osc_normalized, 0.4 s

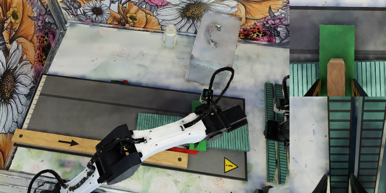R 259 -406 18, 25 -4 -97, -15 -99 0, 35. L 265 -131 92, 44 -5 -90, -11 -99 0, 47. Camera -37 37 896, 45 3 -89, 3 -100 -2

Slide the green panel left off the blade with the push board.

[-0.026, 0.036, 0.447, 0.000, -0.003, -0.014, 0.24, 0.020, 0.063, 0.364, -0.073, 0.008, 0.097, -0.03]
